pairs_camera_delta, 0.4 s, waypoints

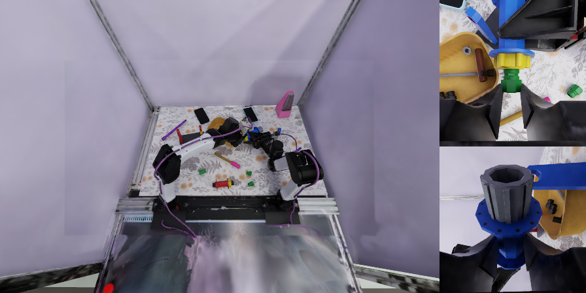R 182 -71 962, -47 -74 48, 4 53 85, 34. L 116 -38 939, 66 -6 75, 52 76 -39, 27. Camera 958, -2 -51 -86

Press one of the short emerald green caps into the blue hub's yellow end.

R: position x=-3 y=+2 z=+0 rotation rx=+0.1 ry=-0.3 rz=-0.8 grip=-34 | L: position x=+4 y=-3 z=-1 rotation rx=+0.1 ry=-0.3 rz=+0.2 grip=-27
